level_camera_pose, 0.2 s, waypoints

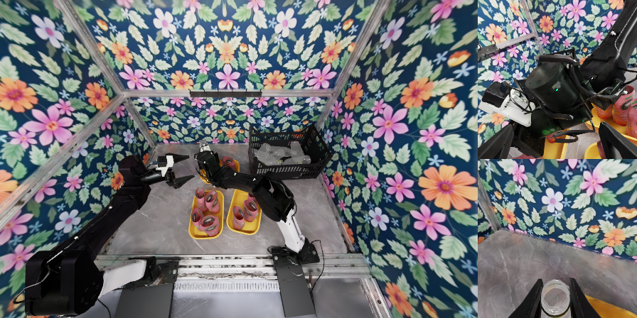R -179 592 530, -34 24 91, 94 1 34, 27. L -209 492 359, 92 6 38, 35 28 -90, 84. Camera 803, 0 78 63, 100 0 0
R455648382466524591594501534027 L448623340592506538535528410084

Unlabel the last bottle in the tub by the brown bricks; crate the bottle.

R455649383465526590593500536000 L448623340592506538535528410086
